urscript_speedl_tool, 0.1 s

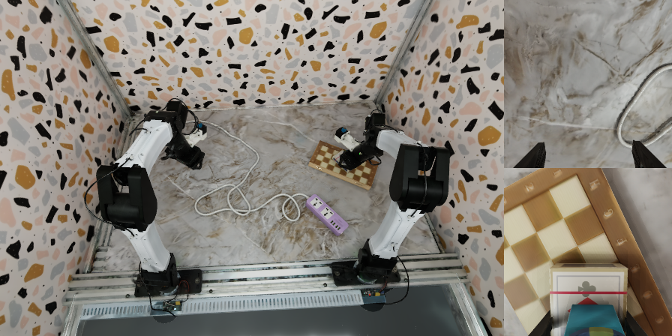R 346 835 569, -21 93 29, 82 1 57, 53. L -228 751 515, 8 99 14, 86 0 -51, 72. Camera 879, -2 84 54, 100 2 0

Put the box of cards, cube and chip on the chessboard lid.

speedl(in_tool([-0.005, -0.005, 0.022, 0.05, -0.03, -0.01]), a=5) # right
rq_move(143) # right
speedl(in_tool([0.000, 0.000, 0.000, 0.00, 0.00, 0.00]), a=5) # left
rq_move(61) # left
